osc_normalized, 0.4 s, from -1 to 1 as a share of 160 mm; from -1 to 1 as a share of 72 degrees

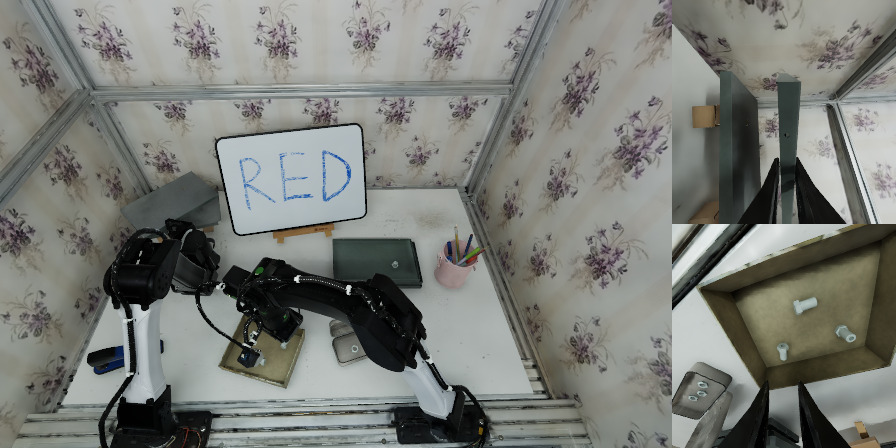R 188 52 76, 2 -1 -100, 54 84 0, 26. L 500 390 120, 68 73 7, -3 -7 100, 12. Camera -146 -66 863, 65 -2 -76, -2 -100 0

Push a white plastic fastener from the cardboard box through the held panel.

[0.000, 0.000, 0.000, 0.007, 0.003, -0.002, 0.44, 0.000, 0.000, 0.000, 0.000, 0.000, 0.000, 1.00]
